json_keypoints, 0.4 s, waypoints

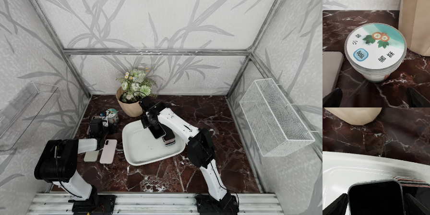R 408 34 124, 37 16 -91, 40 -92 0, 75. L 434 317 56, 84 2 -55, 2 -100 0, 88. Camera -60 -28 847, 62 0 -78, 0 -100 0
{"right": {"points": [362.9, 14.6, 233.2, 388.8, 77.7, 123.6, 426.5, -9.4, 123.5]}, "left": {"points": [333.3, 314.6, 122.0, 434.9, 263.3, 56.0, 432.4, 370.8, 56.2]}}

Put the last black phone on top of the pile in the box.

{"right": {"points": [378.0, -45.4, 219.1, 412.0, -0.7, 106.4, 429.5, -75.2, 108.1]}, "left": {"points": [333.3, 314.5, 122.0, 434.9, 262.9, 56.2, 432.4, 371.1, 56.4]}}
